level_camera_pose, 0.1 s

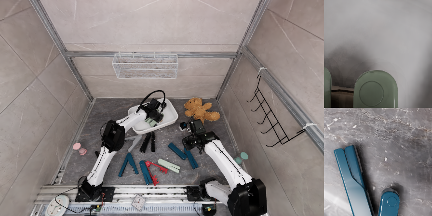R 154 756 365, -23 90 36, 87 3 49, 30. L -12 833 609, 35 85 41, 74 2 -67, 31. Camera 884, 1 76 65, 100 -1 0
R538689341477590536587503549030 L497708402535585541574502433031

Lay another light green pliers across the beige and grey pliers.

R538689341477590536587503549029 L498708403538583540573500431016
